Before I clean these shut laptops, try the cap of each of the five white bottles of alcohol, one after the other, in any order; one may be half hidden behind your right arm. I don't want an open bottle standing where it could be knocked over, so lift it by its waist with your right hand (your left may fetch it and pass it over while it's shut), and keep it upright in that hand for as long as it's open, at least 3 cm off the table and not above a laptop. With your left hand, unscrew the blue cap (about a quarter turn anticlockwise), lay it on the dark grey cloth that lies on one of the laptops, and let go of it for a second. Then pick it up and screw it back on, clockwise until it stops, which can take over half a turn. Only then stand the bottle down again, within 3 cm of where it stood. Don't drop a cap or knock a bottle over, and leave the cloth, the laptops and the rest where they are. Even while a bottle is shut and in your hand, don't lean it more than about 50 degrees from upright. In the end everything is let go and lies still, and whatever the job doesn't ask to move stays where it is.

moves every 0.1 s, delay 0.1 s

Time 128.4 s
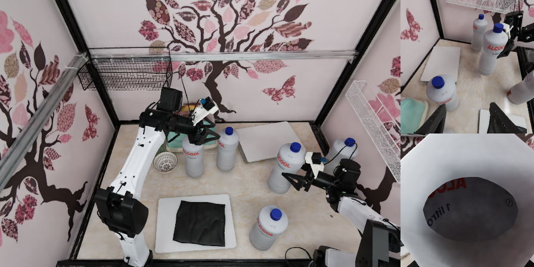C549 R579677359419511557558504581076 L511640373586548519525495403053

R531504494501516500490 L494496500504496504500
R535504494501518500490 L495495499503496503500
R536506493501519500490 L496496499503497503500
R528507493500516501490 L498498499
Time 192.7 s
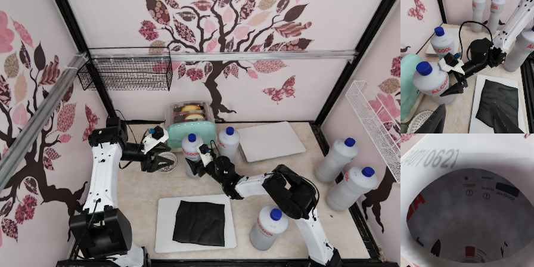C549 R487695389431510571572500570077 L472653357584549524528499404054

R499487499502500503490
R499472501505500505490
R500467502506500506490
R499452501509500509490
R499437500512500512490
R499422500515500515490
R500422501514500515490
R500423501514500515490
R500423501514500515490
R500423500514500515490
R500423500514500515490
R500423500514500515490
R500424501514500515490
R500426501515500515490
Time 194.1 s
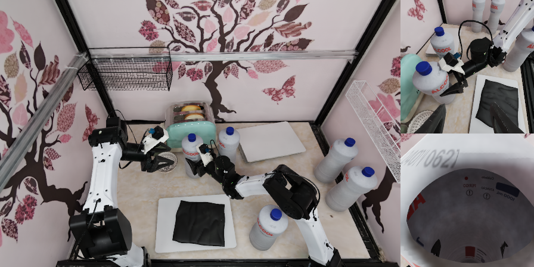C549 R487693389431510571572500570077 L472653357584549524528499404054

R499429500515500515490
R501428497514500515490
R502432494513499514490
R503437493512499512490
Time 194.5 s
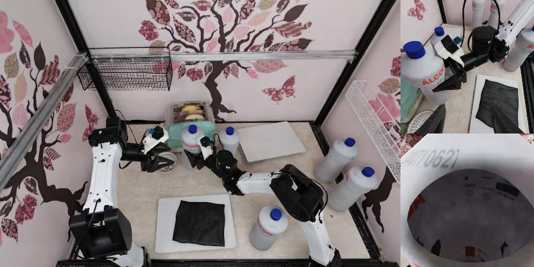C549 R487676389430497572572501570077 L472653357584549524528499404054

R502451494510499510490
R500453487507497507490
R498454480505494504490
R497452474504491502490
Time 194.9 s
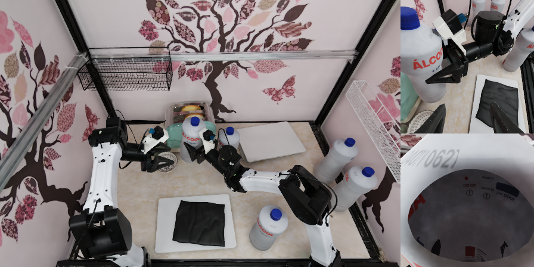C549 R487664388430490570571501571077 L472653357584549524528499404054

R496462476503492501490
R502468474503489499490
R508477473502486496490
R512485473500485493490
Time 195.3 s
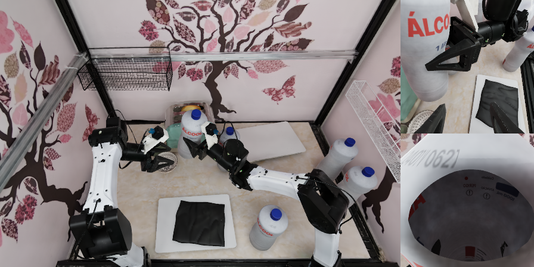C549 R488648380423486562563500578077 L472653357584549524528499404054

R523497474500483491490
R532509478500483490490
R529521483499485490490
R528533485497486489490
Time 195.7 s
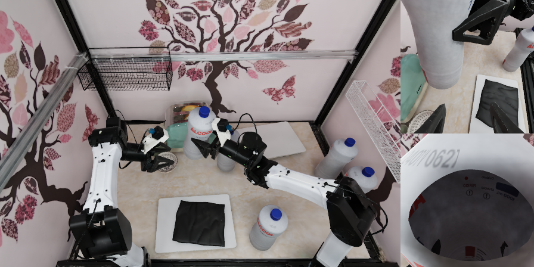C549 R497640373415488551551495586077 L472653357584549524528499404054

R526540483497485489490
R517538485497487491490
R514535485497488492490 L514494501500502500500
R515531488497489494490 L528489502500504500500
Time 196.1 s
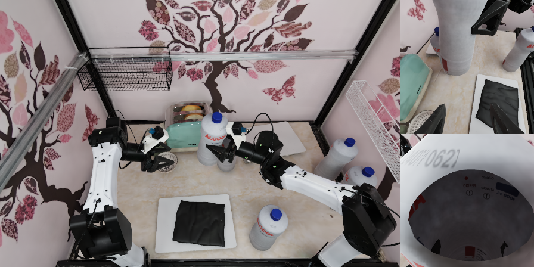C549 R507646370409497541541494591077 L472653357584549524528499404054

R518530488497490494490 L536485503500505501500
R521532489497491494490 L540480505501505501500
R521534490497491494490 L539478507502503501500
R519536490496492494490 L537480508501502501500
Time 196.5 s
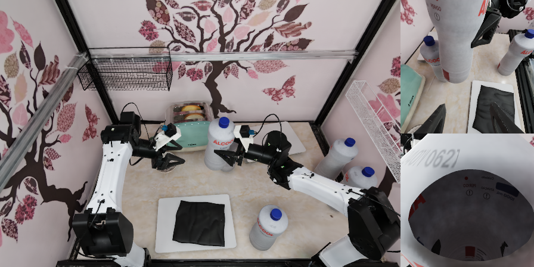C549 R513649367406499534534493594077 L484650357585550517520498402054

R519539490495491494490 L538482508501502501500
R520541490494491494490 L539481509501501500500
R520541490494491494490 L538482508502501500500
R524544489493491495490 L539482507502501500500
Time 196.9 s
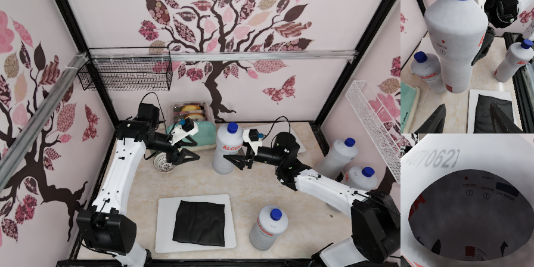C549 R522655365404503528527493596077 L498645357586551511514497401054

R528547487492490495490 L540481508
R530549486492489495490 L540481508503500500500
R531548485492489496490 L540482507503500499500
R531547482492488497490 L539483507503500499500
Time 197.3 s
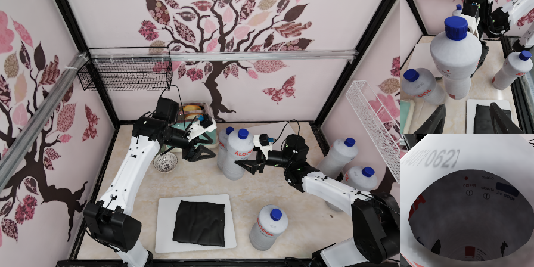C549 R532662364403506523522495597077 L511642357586551507511497401054

R529548479491487498490 L536484506503499499500
R522543480490488498490 L529485506503499499500
R511536482490489499490 L525485506504498499500
R503532485490491499490 L523486506504498498500
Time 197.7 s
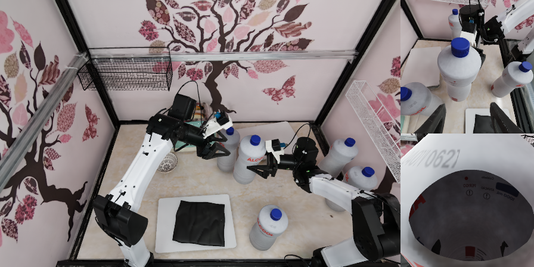C549 R541667362402507517517493598077 L521640357585552505509495401054

R499531487489493499490 L522487505504498498500
R499532489488495498490 L520487505504499498500
R499532491487496498490 L517487506505499498500
R499532491487496498490 L515487505505499498500
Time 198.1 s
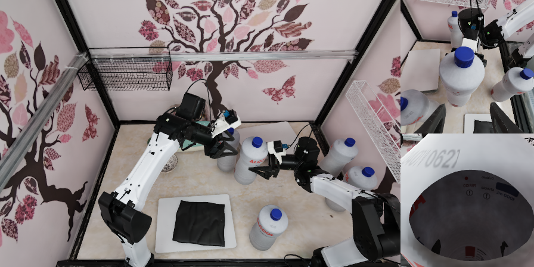C549 R541667361401506514514492599077 L526640357585552505509495401054

R499529493487497498490 L513488504505499498500
R499523496490497499490 L513487504505499498500
R499514498493498499490 L513487504505499497500
R499505498497499500490 L512487504505499497500
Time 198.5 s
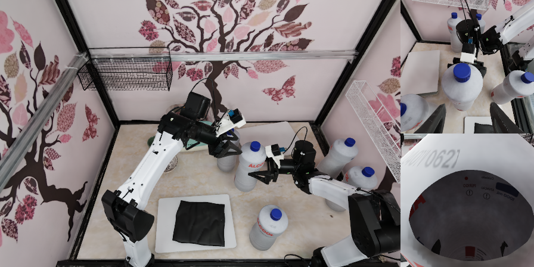C549 R541674359401509512512503599077 L529639357585552505509495401054

R500499498 L510488504505499497500
R500497499 L507489505505499498500
R500497499 L506489505505499498500
R500497499 L506489505505500498500
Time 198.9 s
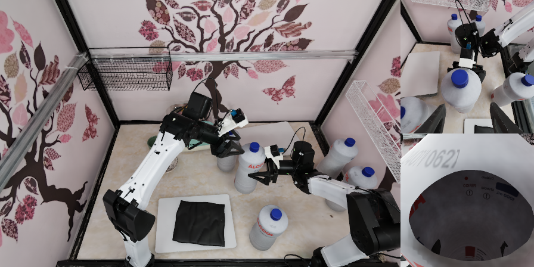C549 R541675359401510511511504599077 L530639357585552505509495401054

R500497500 L505490504505500498500
R500497500 L505490503504500498500
R500497500 L504492502504500498500
R500498500 L503493502503500498500
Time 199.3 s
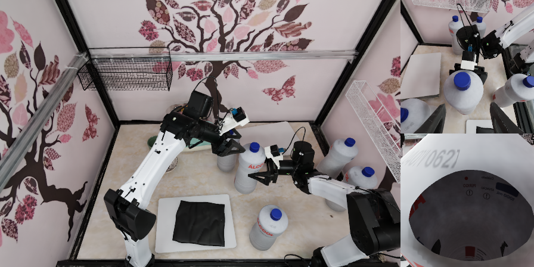C549 R541675359401509511511503599077 L531637357586551506509498400054

L501496502
L500498501
hold
hold
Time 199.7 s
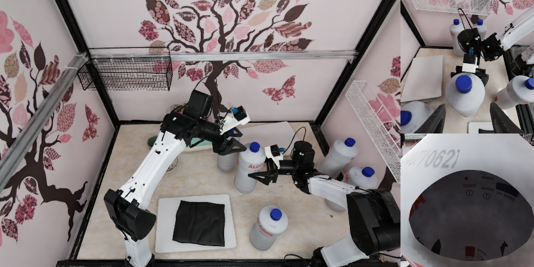C549 R541674359401509511511503599077 L532636358586550507509499400054

hold
hold
L510507501
L519512503
L524516504
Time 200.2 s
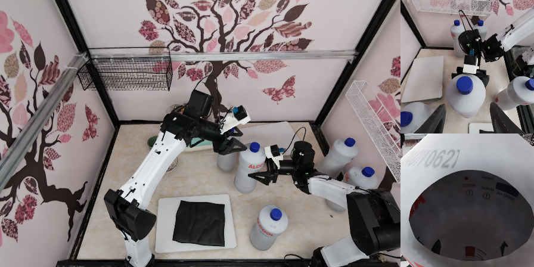C549 R541674359401509511511503599077 L534636358587549508509501400054

L523521506
L519522509498498502500
L515519508498498502500
L513516506
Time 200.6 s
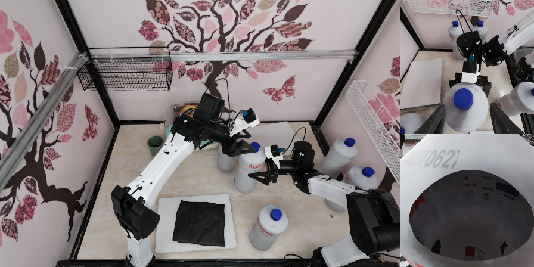C549 R541674359401509511511503599077 L540640359587549508509500400054

L509513504
L508513504
L508514504
L509515504
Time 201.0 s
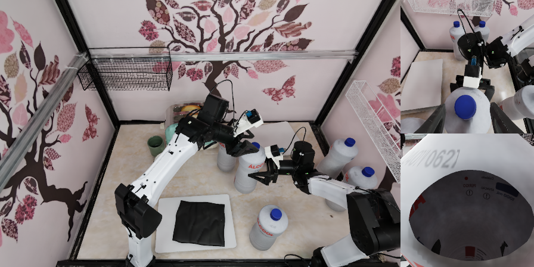C549 R541674359401509511511503599077 L543641360587549508509501400054

L509516504
L509516503
L506513503
L504512502
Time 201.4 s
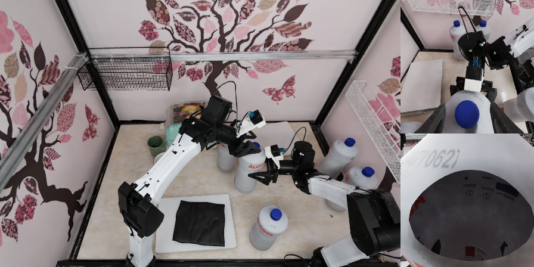C549 R541674359401509511511503599077 L545642360587549508509501400054

L502511502
L502511502
L502511501
L502511501
L502510501
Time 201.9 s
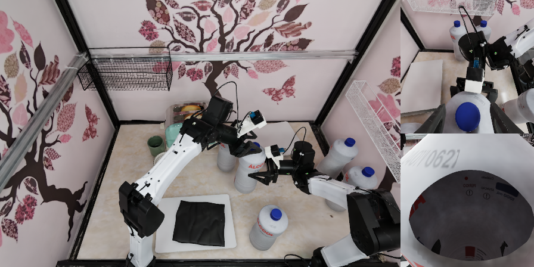C549 R541674359401509511511503599077 L545643360587549508510500400054

L501507501
L500503500
hold
hold
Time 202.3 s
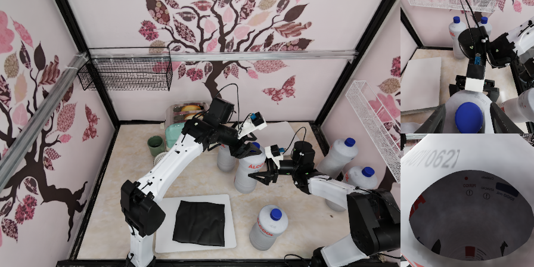C549 R541674359401509511511503599077 L546645361586551508510499400054

hold
hold
L500499499501500499460
L500499499501500499460
L499498499501500499465
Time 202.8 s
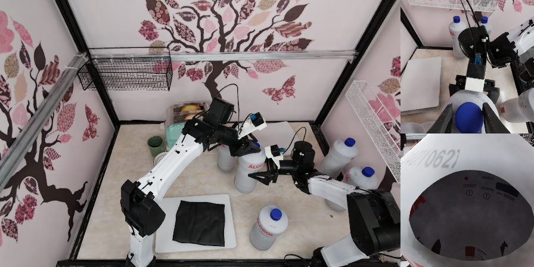C549 R542675359401509511511504599077 L546646361586550507509498400031

R499498500 L499496500501500500470
R499498501 L499496500501500500470
R499498501 L499496500501500500470
R499498501501503500490 L499496500501492500490
R499498501501506500490 L499497501501483500490
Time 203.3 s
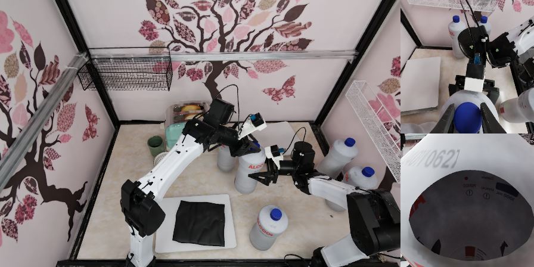C549 R542675359401509511511504599077 L546646361586550508510498401031

R499498501501509500490 L499497502501476500490
R500497503501512500490 L499496505501472500490
R501497508501515500490 L500497509500470499490
R501499510500516500490 L500498511500469499490
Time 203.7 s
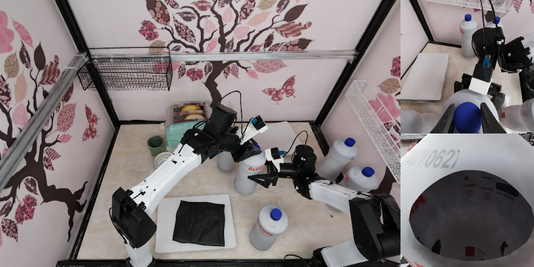C549 R541674357402509517517503598077 L545646359581551527532500405031

R501500510500516500490 L499499512500469499490
R501499510501516500490 L499499510500469498490
R501498509502516500490 L498497509501469498490
R501497509503516500490 L498496507501469497490
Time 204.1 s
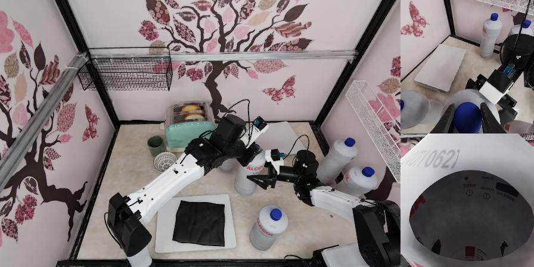C549 R541675357405511528529505596077 L545647361569553550558502419031

R501496509503515500490 L498494507501470497490
R501496509503515500490 L498494506501470497490
R501496508503515500490 L498493506501470497490
R502497509503516501490 L499493506501470497490
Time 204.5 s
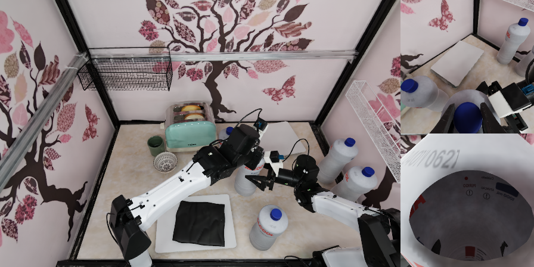C549 R541675357409511539539504592077 L544646361551552568579504439031

R503498510503516501490 L500493507501470497490
R503499510503516500490 L500494507500470497490
R502498509503516500490 L499494506501470497490
R502498508503515500490 L499494504501470496490
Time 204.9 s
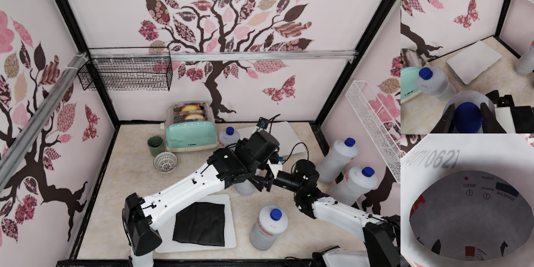C549 R541675358414511551551504586077 L544645362529552581593505463031

R501499506503511500490 L499491502501479496490
R501500505503507500490 L500489501501487496490
R501497504504505500490 L499490500499494498490
R505494508504506501490 L495489502499495502490
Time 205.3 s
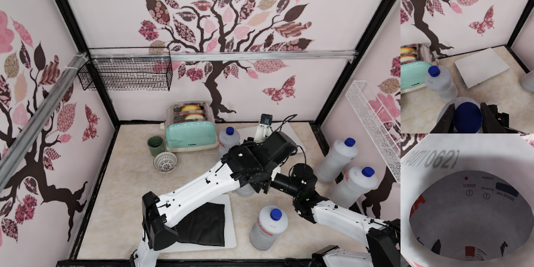C549 R540676357417513554555505584077 L546639362520549585597500478031

R506494509505506501490 L494492498499496503490
R505493508505505501490 L492498493499497505490
R503493505504503501490 L491507486498497506490
R502493504504502501490 L492507482499498506490
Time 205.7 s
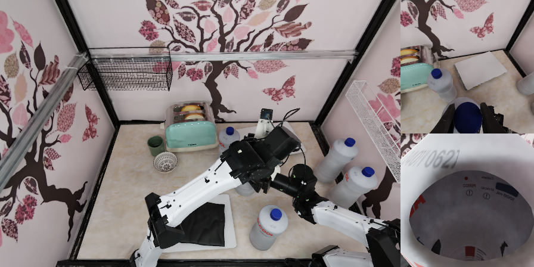C549 R541676359419512558558504581077 L545635360519549585598499479031

R501494503503501501490 L491505483500497504490
R500496502 L488503485500497503490
L485498488501497502490
L484494490501497501490
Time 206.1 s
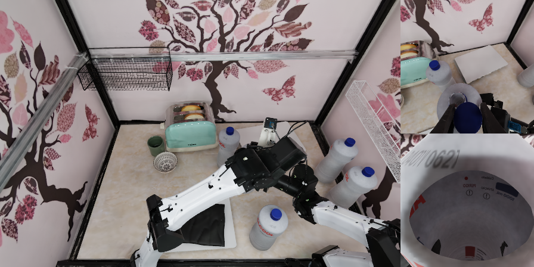C549 R541674359420510559559502581077 L546639355518551584598502478031

L485493491501497500490
R500502500 L487494491501497500490
R500502500 L488497491501497501490
R500502500 L489498493501497502490
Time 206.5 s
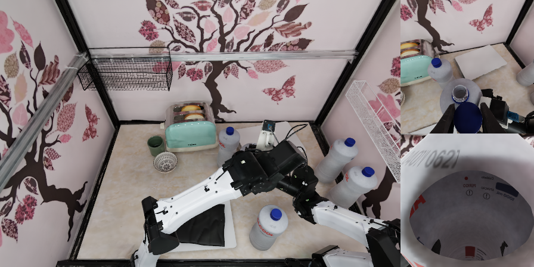C549 R541674359420509559559502581077 L545638352518551584598501478031

R499502500 L489497496501497502490
R499502500 L489496499501497502490
R499502500 L489496500501497502490
L489496500501497502490
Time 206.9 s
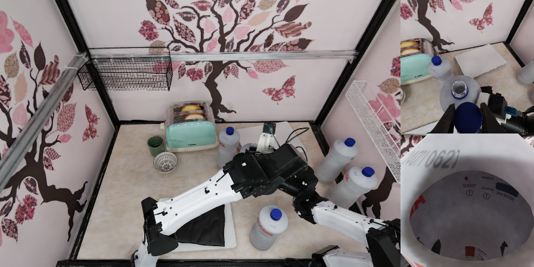C549 R541674359420510559559502581077 L545638351518551584598501479031

L490496500502497502490
L491495500
L494495500
L496497499
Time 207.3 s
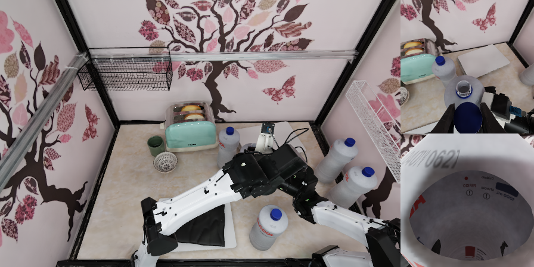C549 R541674359420510559559502581077 L542637351515550585598503481031

hold
hold
L501502500
L501502500
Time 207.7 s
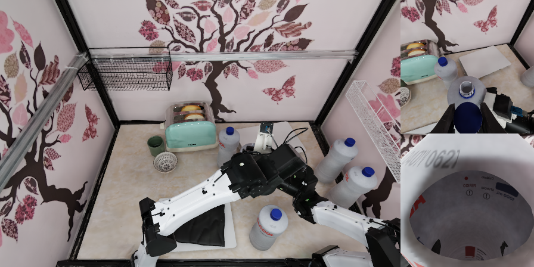C549 R541675359420510559559502581077 L542637351515549586598503481031

L501502500
L501502500
L501502500
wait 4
L493511493
L486522486
L487518487
L488512488501499494490
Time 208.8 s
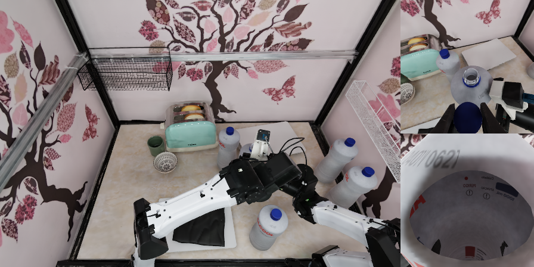C549 R541675359420510559559502581077 L537645347513553584597509480031

L488512490502499492490
L486518490502499494490
L486521490502499494490
L487522491503499494490
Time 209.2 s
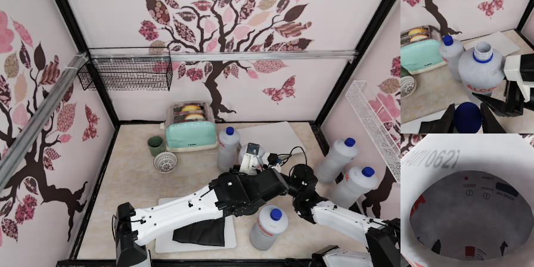C549 R541675359420510559559502581077 L531652342514553584598507479031

L485526491503499494490
L485527492503499494490
L486526493503499494490
L486527493502499494490
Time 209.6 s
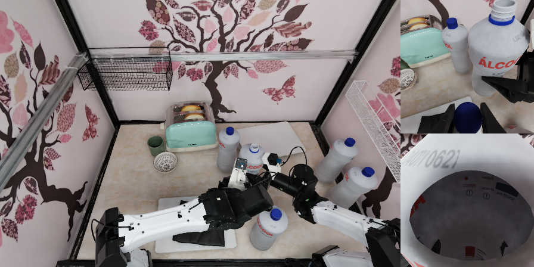C549 R541675359420510559559502581077 L524664338514552584598507479031

L486528494502499494490
L486529494502499494490
L486530494502499494490
L487530494503499494490
